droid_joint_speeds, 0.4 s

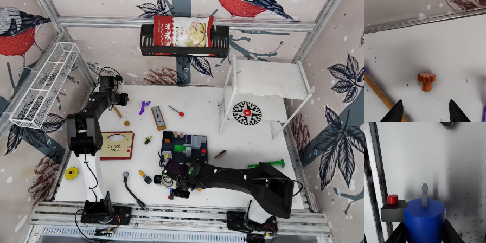R joints 69 94 57 -37 -3 -17, 111 11 51, 2 27 -96, 100 -7 0, 42. L joints 6 130 102 -23 8 12, 582 343 74, 62 -5 -78, -13 -99 -4, 54. Camera -108 -19 932, 54 2 -84, 4 -100 0

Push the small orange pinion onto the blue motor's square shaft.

[0.00, 0.00, 0.00, 0.00, 0.00, 0.00, 1.00, 0.00, 0.15, 0.22, -0.12, 0.01, 0.03, 0.43]
